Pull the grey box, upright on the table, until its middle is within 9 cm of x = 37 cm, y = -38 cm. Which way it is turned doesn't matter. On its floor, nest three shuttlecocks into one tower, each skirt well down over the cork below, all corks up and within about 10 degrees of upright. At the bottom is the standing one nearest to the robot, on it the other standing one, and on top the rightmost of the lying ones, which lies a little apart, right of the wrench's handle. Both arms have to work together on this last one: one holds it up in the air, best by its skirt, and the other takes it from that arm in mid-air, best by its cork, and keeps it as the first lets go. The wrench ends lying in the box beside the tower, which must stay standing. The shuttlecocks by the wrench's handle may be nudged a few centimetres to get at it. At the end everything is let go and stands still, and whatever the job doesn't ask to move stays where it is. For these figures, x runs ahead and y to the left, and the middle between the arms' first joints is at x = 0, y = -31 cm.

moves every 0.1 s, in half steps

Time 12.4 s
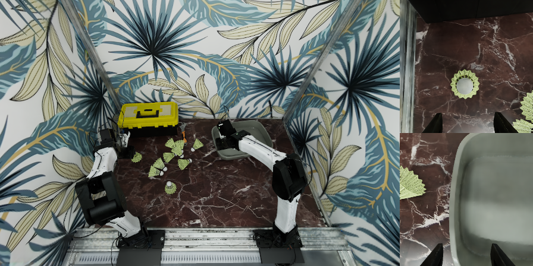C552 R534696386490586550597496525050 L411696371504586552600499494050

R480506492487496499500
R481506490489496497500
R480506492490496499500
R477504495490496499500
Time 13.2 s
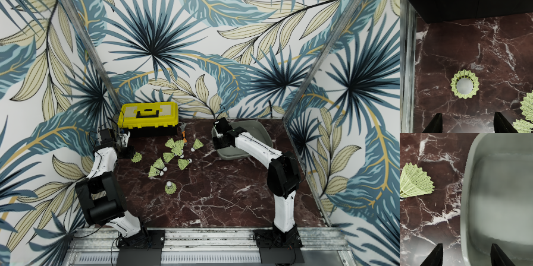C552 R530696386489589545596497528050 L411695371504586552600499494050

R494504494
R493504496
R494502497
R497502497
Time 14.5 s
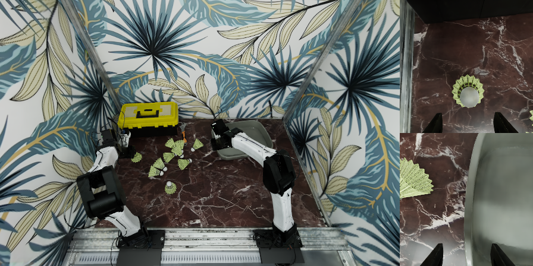C552 R528703387490590542596498528050 L409701375503585552600499494050

R499560518503498500500 L503560525
R500556520 L507560521
R500552520 L509556520
R503536514503498500460 L509538511
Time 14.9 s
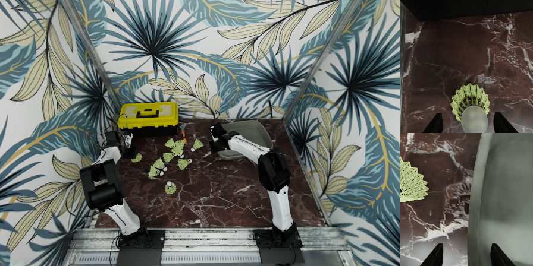C552 R527710389490590542596498528041 L409709379504585552600499494050

R506522508503498500460 L507522504
R507512504503498500469 L508514497
R507510501501498501488 L511514494
R507510501500498500490 L511514491
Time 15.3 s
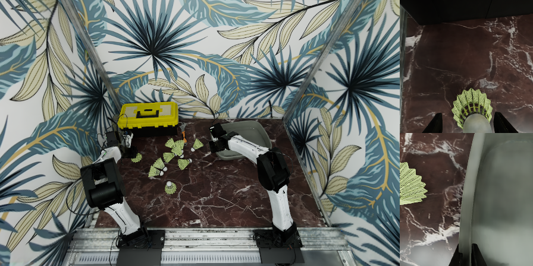C552 R527711390489590543596498528010 L408710380503585553600500494050

R507510501500498500490 L511516491
R509510503501498499490 L510512493
R507510501 L504506496499498501467
R507508501 L501502499499498501467
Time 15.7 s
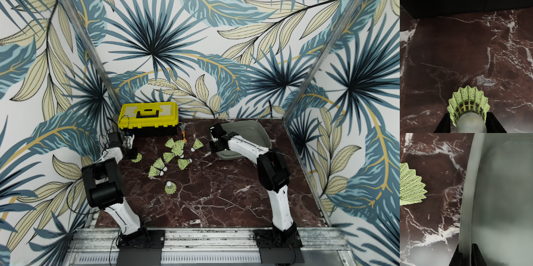C552 R527711390489589544596497529010 L410711379503585552600500495031

R508508500 L500500497500500500483
R508508500 L500498497500500500491
R507510498 L500498497500500500491
R507510498 L500498497500500500491
R509510473497494500490
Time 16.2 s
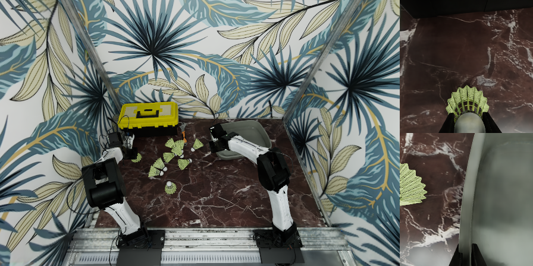C552 R527711390489589545596497529010 L410712379503585552600500495027

R512508450497488500490
R512508422497482500490 L501472499
R508510405493480499490 L501446499
R504508395492478500490 L515420493500502500490
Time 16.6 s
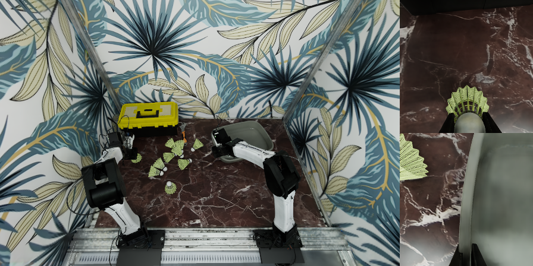C552 R530711382487587547593495537010 L410710378503586550600499495027

R497508391489478500491 L527398493501504501490
R492508414487482502491 L525412497504504501490
R489508414487482502491 L539428488503506500490
R489506405486480503491 L549444478500506500490
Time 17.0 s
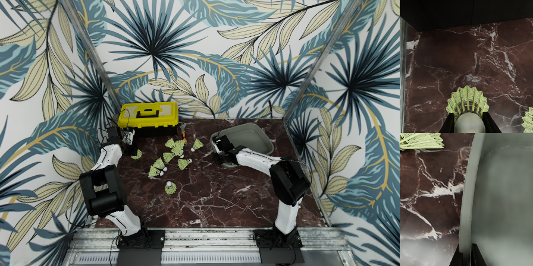C552 R530711372484587547589493544010 L415699377504585552600500492027

R485506386486476503491 L565446471499508499490
R483506377486474503491 L570442468500510500490
R478506379486472503491 L572446464499508499490
R476506382486472503491 L569452461499508499490
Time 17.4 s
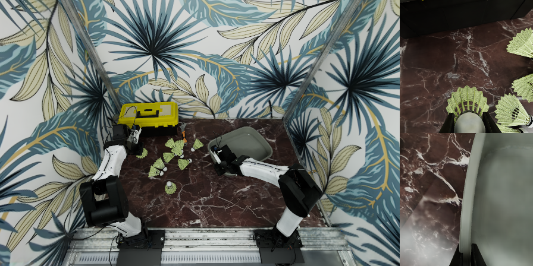C552 R529711357479587544583492555009 L426690374507585553599501486027

R474504383486472503491 L557462464496506499490
R473504384486472503491 L548468468
R470504384486472503491 L527478478
R469504386486472503491 L513486487
